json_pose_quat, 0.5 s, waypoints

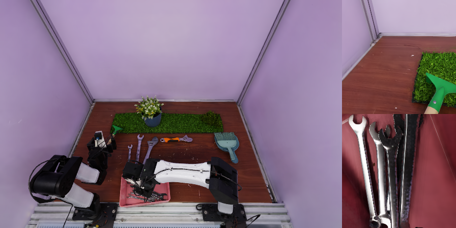R 85 56 99, 4 16 -99, 95 -32 -1, 25. L 344 335 115, 95 28 -14, 27 -96 -12, 93. Camera -132 -65 886, 65 1 -76, 1 -100 -1
{"right": {"position": [0.085, 0.056, 0.099], "rotation": [0.052, -0.811, -0.579, -0.062], "gripper": 0.025}, "left": {"position": [0.344, 0.335, 0.115], "rotation": [0.135, -0.751, -0.063, -0.643], "gripper": 0.093}}

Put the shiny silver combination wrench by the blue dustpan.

{"right": {"position": [0.076, 0.060, 0.078], "rotation": [0.056, -0.804, -0.590, -0.054], "gripper": 0.023}, "left": {"rotation": [0.135, -0.751, -0.063, -0.644]}}
